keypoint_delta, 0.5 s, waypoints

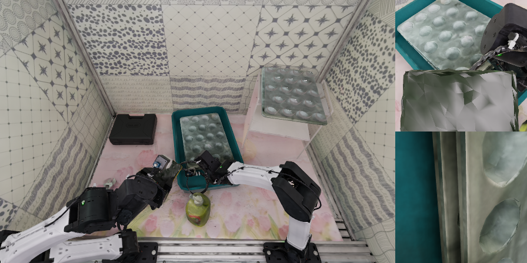R 59 818 456, -8 79 61, -10 -62 78, 38. L -101 564 285, 39 50 77, 83 17 -53, 51. Camera 884, 0 77 64, 100 0 0

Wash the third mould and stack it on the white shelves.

R501511503507500500506493506 L499498499496495506503497500
